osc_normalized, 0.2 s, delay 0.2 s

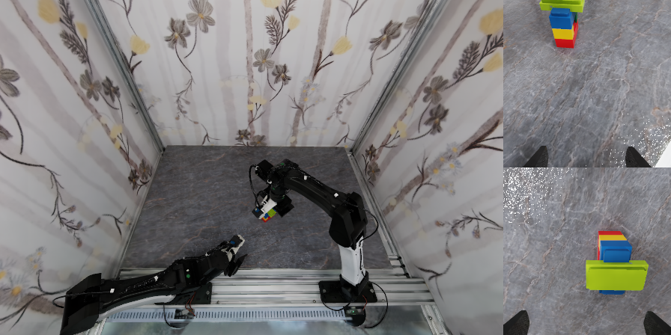R 291 -46 127, -2 -1 -100, 79 62 -2, 87. L 136 102 60, 58 -60 -54, -72 -69 0, 60. Camera -125 67 899, 63 -2 -77, -1 -100 1

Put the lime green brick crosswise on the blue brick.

[0.005, -0.003, -0.004, 0.000, 0.000, 0.000, -0.85, 0.000, 0.000, 0.000, 0.000, 0.000, 0.000, -0.27]
